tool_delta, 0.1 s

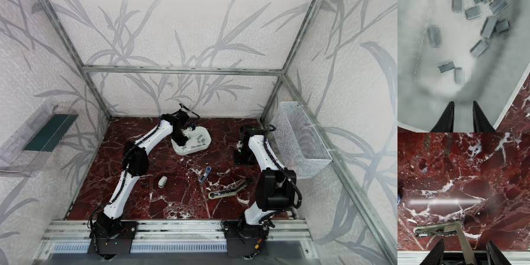R 239 765 407, 0 100 -2, 100 0 0, 50. L -81 821 579, 16 98 15, 64 1 -77, 23. Camera 901, 2 78 63, 100 -3 0

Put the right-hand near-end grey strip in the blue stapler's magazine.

R500500500500500500501 L499502518498499500501
